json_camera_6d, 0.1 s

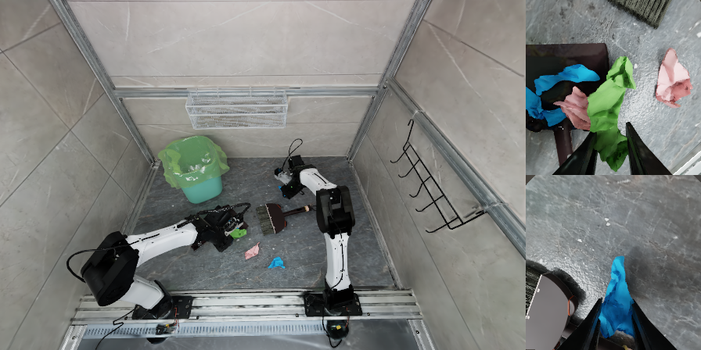R 122 91 1042, -22 42 88, 75 -51 43, 35. L -150 275 876, 23 45 86, 67 57 -48, 36. Camera 902, 0 -64 -77
{"right": {"position": [0.122, 0.091, 1.042], "rotation": [-0.629, -0.750, 0.205, 0.746, -0.508, 0.430], "gripper": 0.035}, "left": {"position": [-0.150, 0.275, 0.876], "rotation": [0.707, -0.686, 0.175, 0.670, 0.569, -0.476], "gripper": 0.036}}

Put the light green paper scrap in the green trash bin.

{"right": {"position": [0.118, 0.066, 1.027], "rotation": [-0.608, -0.781, 0.144, 0.752, -0.508, 0.420], "gripper": 0.033}, "left": {"position": [-0.139, 0.257, 0.866], "rotation": [0.699, -0.707, 0.104, 0.658, 0.579, -0.482], "gripper": 0.034}}
